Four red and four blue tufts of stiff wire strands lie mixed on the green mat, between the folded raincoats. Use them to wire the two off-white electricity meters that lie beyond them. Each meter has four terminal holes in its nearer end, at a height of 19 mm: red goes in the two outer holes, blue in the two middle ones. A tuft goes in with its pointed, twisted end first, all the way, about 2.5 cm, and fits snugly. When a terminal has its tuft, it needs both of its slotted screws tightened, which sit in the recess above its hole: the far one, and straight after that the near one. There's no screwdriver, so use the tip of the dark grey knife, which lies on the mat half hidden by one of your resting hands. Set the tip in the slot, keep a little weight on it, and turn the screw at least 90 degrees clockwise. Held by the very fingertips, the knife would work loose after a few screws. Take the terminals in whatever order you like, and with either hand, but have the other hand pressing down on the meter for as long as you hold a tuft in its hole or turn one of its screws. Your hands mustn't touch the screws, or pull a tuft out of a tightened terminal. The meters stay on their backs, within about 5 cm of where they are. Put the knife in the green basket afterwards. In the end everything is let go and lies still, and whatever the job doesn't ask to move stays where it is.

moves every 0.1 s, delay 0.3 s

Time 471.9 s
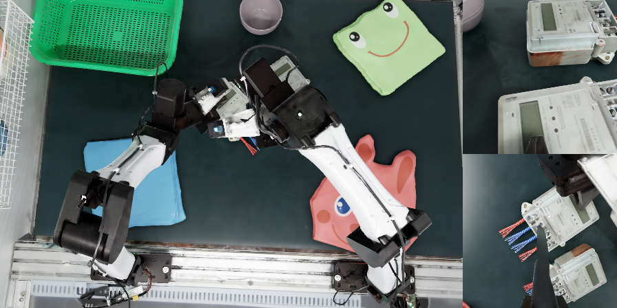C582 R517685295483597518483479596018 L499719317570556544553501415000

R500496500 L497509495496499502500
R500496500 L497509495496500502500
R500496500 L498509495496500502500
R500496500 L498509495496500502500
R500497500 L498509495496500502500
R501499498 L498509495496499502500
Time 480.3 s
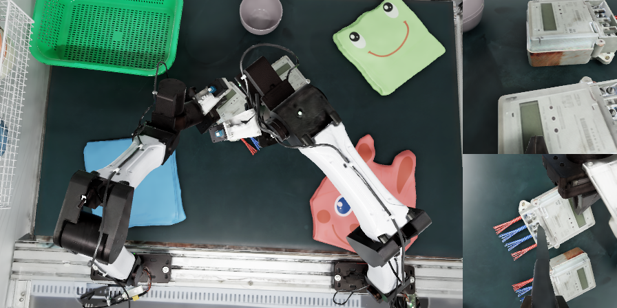C582 R517685296483597519472477593018 L499719317570556544553501415000

R501504502489548509490 L497509495496499502500
R502504502487561511490 L497509495496499502500
R502504502485569513490 L497509495496499502500
R503504501484574514490 L497509495496499502500
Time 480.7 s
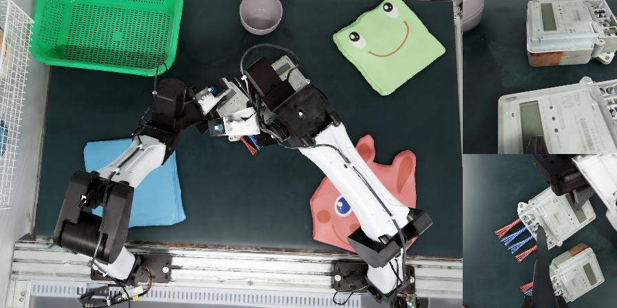C582 R517685296483597519495480598018 L499719317570556544553501415000

R503504501484576515490 L497509495496499502500
R503505500483577515490 L497509495496499502500
R503505499483577515490 L497509495496499502500
R502505497483577514490 L497509495496499502500
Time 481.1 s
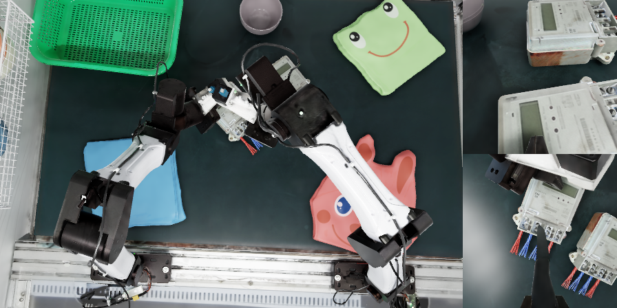C582 R518685296483597518566497575018 L499719317570556544553501415000

R502505497483577514490 L497509495496499502500
R501505496483577514490 L497509495496500502500
R500505496484577514490 L497509495496499502500
R499505496484576514490 L498509495496500502500
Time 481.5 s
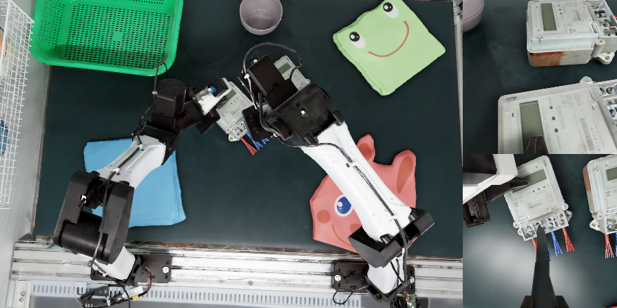C582 R519685296483597517598515510018 L499719317570556544553501415000

R498505495484576514490 L498509495496500502500
R498505496485574514490 L497509495496500502500
R497505496485572513490 L498509495496499502500
R497505497488558510490 L498509495496500502500
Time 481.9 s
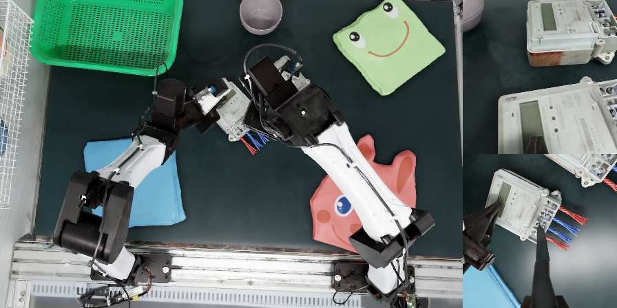C582 R520686295483597516576524440018 L499719317570556544553501415000

R497504498491545508490 L498509495496500502500
R497504498494528505490 L497509495496499502500
R498504498496516502490 L498509495496499502500
R498504499498508501490 L498509495496500502500
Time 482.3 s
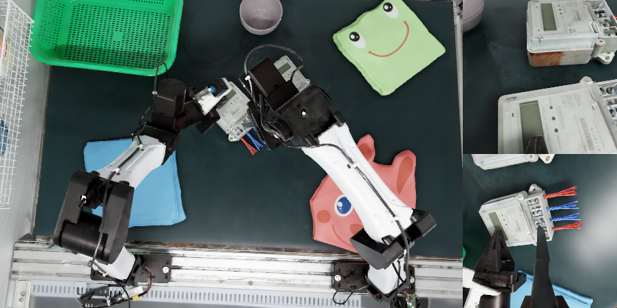C582 R519686294481597516530521407018 L499719317570556544553501415000

R498504499498503500490 L498509495496500502500
R498504499 L497509495496499502500
R498504499 L498509495496499502500
R498504499 L498509495496499502500
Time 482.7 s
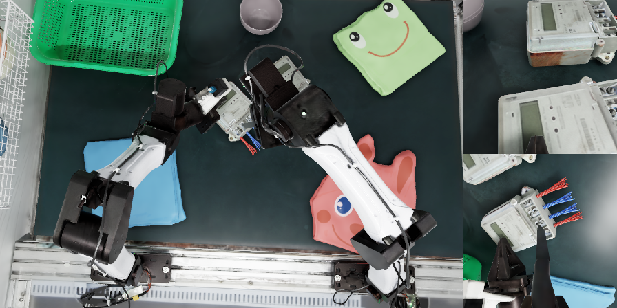C582 R519686294481597516520520404018 L499719317570556544553501415000

R498504499 L497509495496500502500
R498504499 L497509495496499502500
R498504499 L497509495496499502500
R498504499 L498509495496500502500
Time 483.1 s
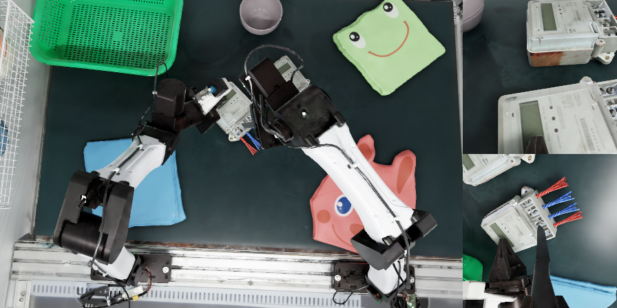C582 R519686294481597516520520404018 L499719317570556544553501415000

R498504499 L497509495496499502500
R498504499 L498509495496500502500
R498503499 L498509495496500502500
R499503499 L497509495496500502500
R499503499 L498509495496499502500
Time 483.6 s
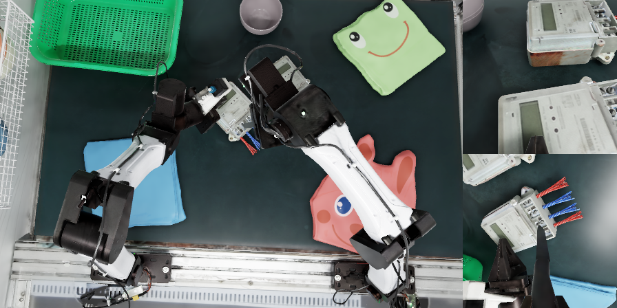C582 R519686294481597516520520404018 L499719317570556544553501415000

R499504499 L498509495496500502500
R503486496503500502490 L498509495496500502500
R507469493506501505490 L497509495496499502500
R507470494506501505490 L498509495496500502500
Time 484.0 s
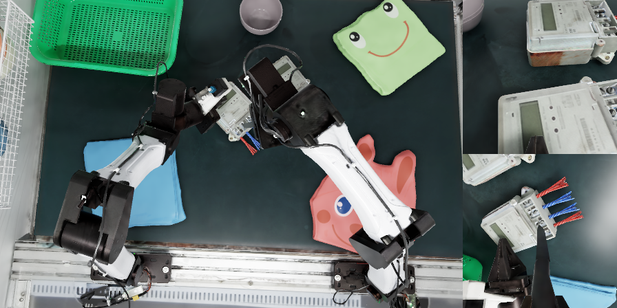C582 R519686294482597516520520404018 L499719317570556544553501415000

R506471494505500504490 L498509495496500502500
R506471495505500504490 L498509495496499502500
R506471495505500504490 L498509495496499502500
R506471495507494503490 L498509495496500502500
R506471496508487501490 L497509495496499502500
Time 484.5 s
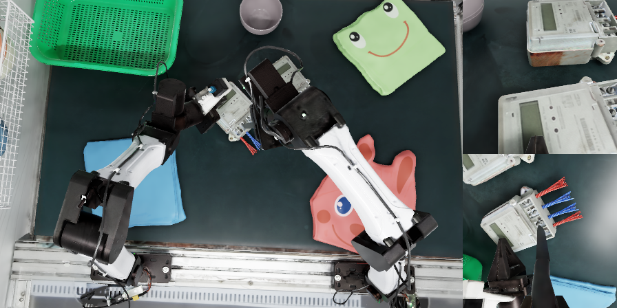C582 R519686294481597516520520404018 L499719317570556544553501415000

R506471498512468498490 L497509495496499502500
R506473501516452494490 L498509495496500502500
R506472504520436492490 L497509495496499502500
R506472506523426490490 L497509495496499502500
R505472506524420489490 L498509495496500502500
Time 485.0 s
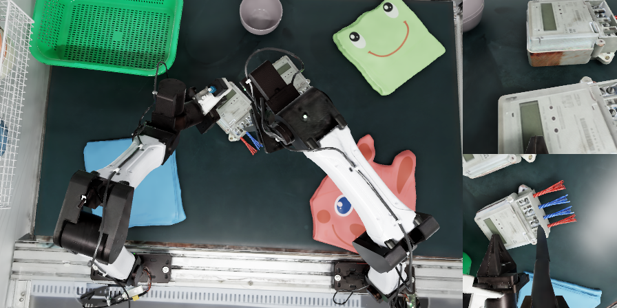C582 R520685292482597514542520411018 L499719317570556544553501415000

R505472506525417488490 L498509495496500502500
R504472507525415488490 L497509495496500502500
R504472507525414487490 L498509495496499502500
R503473507525413487490 L498509495496499502500
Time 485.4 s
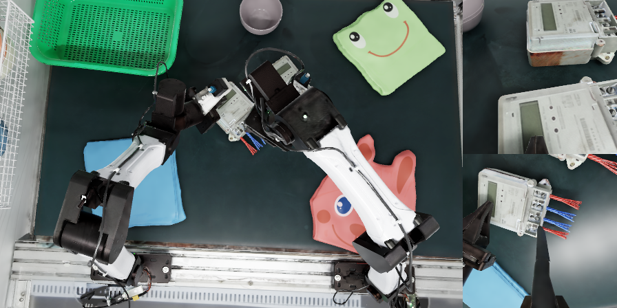C582 R520685292483598513592521465018 L499719317570556544553501415000

R501473507526413488490 L498509495496500502500
R500475508526412488490 L497509495496499502500
R500476507525412488490 L497509495496499502500
R499476506524416489490 L498509495496500502500
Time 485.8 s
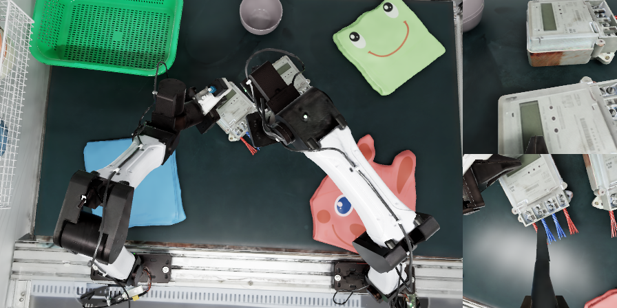C582 R521685291485598512582506556018 L499719317570556544553501415000

R498477505523421490490 L497509495496499502500
R498478505520437493490 L497509495496499502500
R499478505517452496490 L498509495496500502500
R498481507513470499490 L497509495496500502500
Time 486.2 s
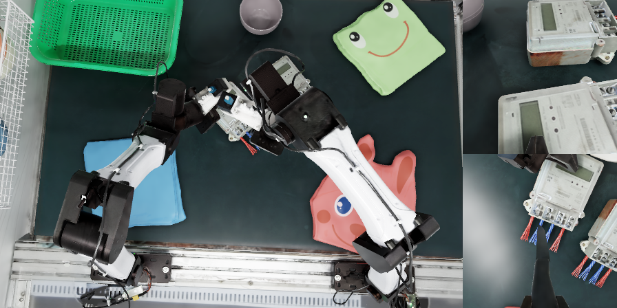C582 R521685291486598513525491596018 L499719317570556544553501415000

R498485509510483501490 L498509495496500502500
R497487510508491502490 L498509495496500502500
R496489511507496503490 L498509495496500502500
R496490512506498503490 L498509495496499502500
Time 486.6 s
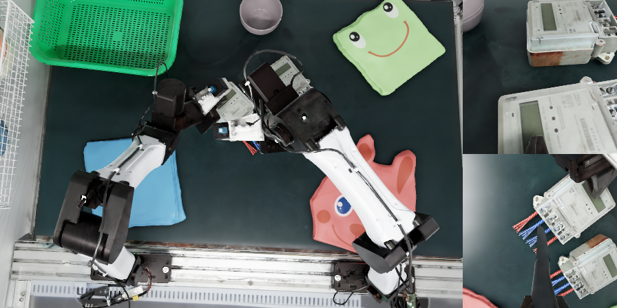C582 R520685291486598513487485598018 L499719317570556544553501415000

R495491512506499503490 L498509495496499502500
R495489512506499503490 L498509495496499502500
R496486511506499504490 L497509495496499502500
R497484510507499504490 L497509495496499502500
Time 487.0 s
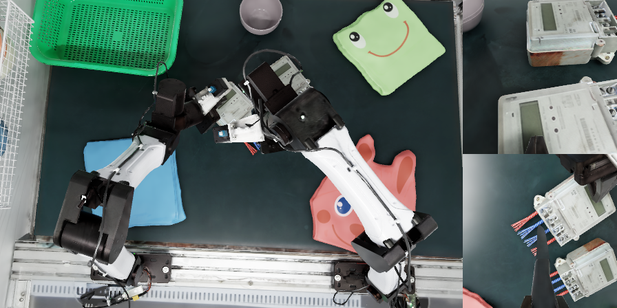C582 R520687292486598513484485598018 L499719317570556544553501415000

R497484509507499504490 L497509495496499502500
R497484509507499504490 L497509495496499502500
R498484508506499504490 L497509495496499502500
R498484507506499504490 L497509495496499502500
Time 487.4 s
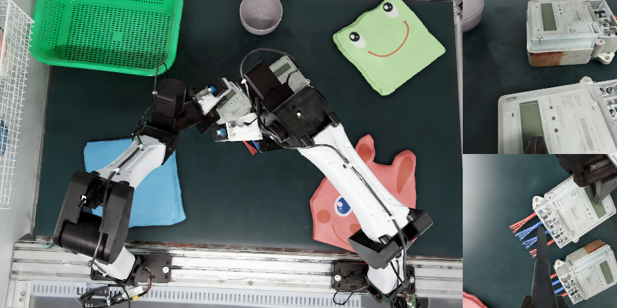C582 R519687292487598513484485597018 L499719317570556544553501415000

R499486506505500504490 L497509495496499502500
R500489504504500503490 L497509495496499502500
R500489504504501503490 L497509495496499502500
R499489503504501503490 L497509495496499502500
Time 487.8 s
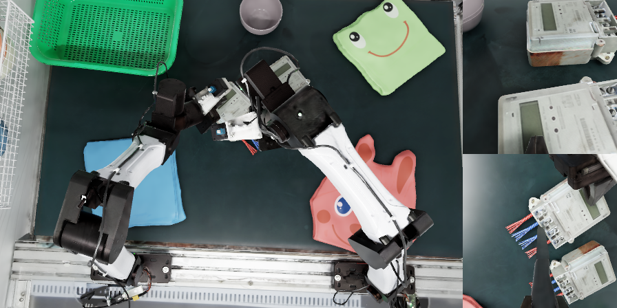C582 R519686293486598515483483597018 L499719317570556544553501415000

R499491503503501503490 L497509495496499502500
R500496502 L497509495496499502500
R501503499 L497509495496499502500
R503506497497500498490 L497509495496499502500
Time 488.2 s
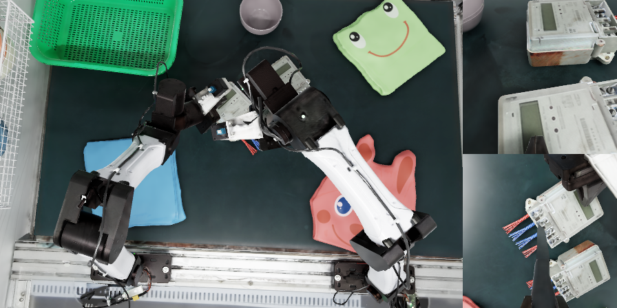C582 R518682294482596520483477596018 L499719317570556544553501415000

R503507497497500498490 L497509495496499502500
R503507497497500498490 L497509495496499502500
R503506497497500498490 L497509495496500502500
R503506497497500498490 L497509495496500502500
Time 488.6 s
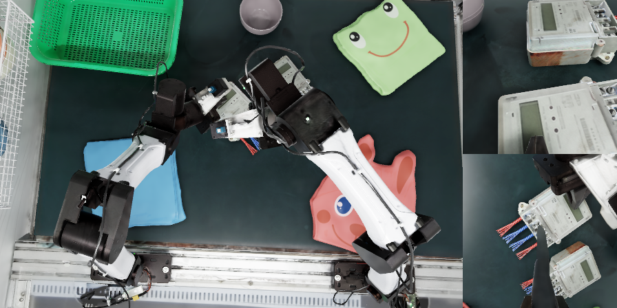C582 R518682295481596520483476596018 L499719317570556544553501415000

R502506498497500498490 L498509495496500502500
R501505499 L498509495496500502500
R499504500 L498509495496499502500
R498504501 L498509495496500502500
R498503502 L498509495496500502500
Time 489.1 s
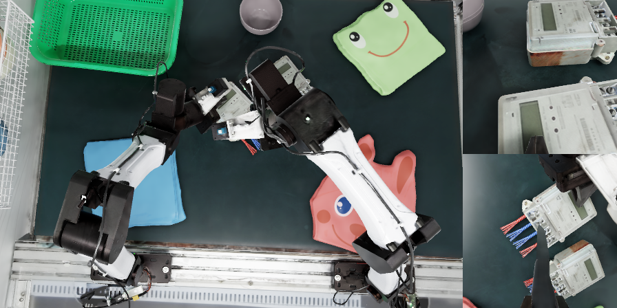C582 R519682293483597518483479596018 L499719317570556544553501415000

R498500502 L498509495496499502500
R498498502 L498509495496500502500
R498498501 L498509495496499502500
L497509495496499502500
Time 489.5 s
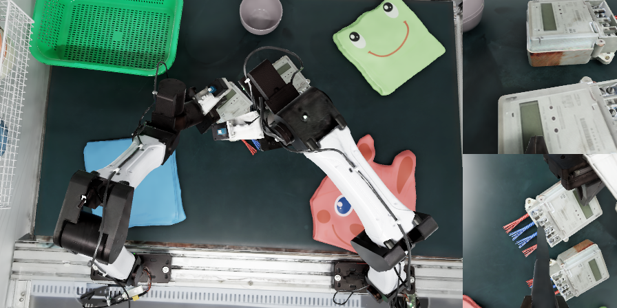C582 R519684294484597517483480596018 L499719317570556544553501415000

L498509495496500502500
L497509495496499502500
R501501500497519504490 L497509495496499502500
R501501501493538508490 L498509495496500502500
